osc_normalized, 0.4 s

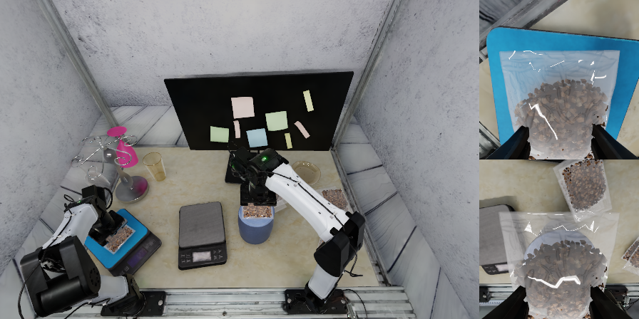R 254 -111 228, 16 -1 -99, -2 -100 1, 59. L 217 429 73, 9 16 -98, 86 -51 0, 57. Camera -132 -55 882, 66 0 -75, -1 -100 -1

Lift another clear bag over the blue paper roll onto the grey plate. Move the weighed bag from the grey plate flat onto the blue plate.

[0.025, 0.399, -0.004, 0.025, -0.016, 0.142, 0.57, 0.008, 0.011, -0.067, -0.003, -0.002, 0.000, 0.62]
